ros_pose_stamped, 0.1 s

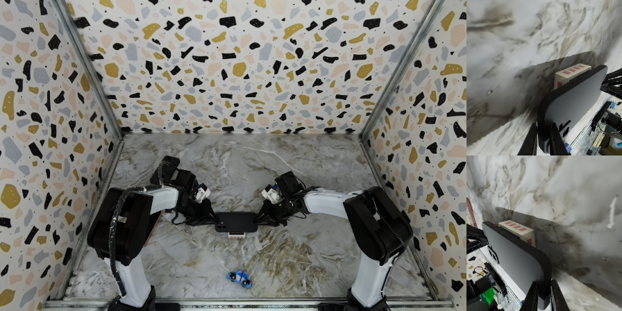R 289 -40 34, -1 67 -74, -2 -74 -67, 13. L 291 115 35, 0 -67 -75, 2 -75 67, 10. Camera -138 62 889, 65 -1 -76, 0 -100 1
right_pose: {position: {x: 0.2889, y: -0.0402, z: 0.0337}, orientation: {x: -0.933, y: 0.006, z: 0.008, w: 0.361}}
right_gripper: {position: 0.0127}
left_pose: {position: {x: 0.2915, y: 0.1155, z: 0.0351}, orientation: {x: 0.934, y: 0.010, z: -0.004, w: 0.356}}
left_gripper: {position: 0.0103}

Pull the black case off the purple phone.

right_pose: {position: {x: 0.2880, y: -0.0390, z: 0.0362}, orientation: {x: -0.938, y: 0.002, z: 0.009, w: 0.345}}
right_gripper: {position: 0.0000}
left_pose: {position: {x: 0.2915, y: 0.1152, z: 0.0376}, orientation: {x: 0.939, y: 0.004, z: -0.002, w: 0.344}}
left_gripper: {position: 0.0000}
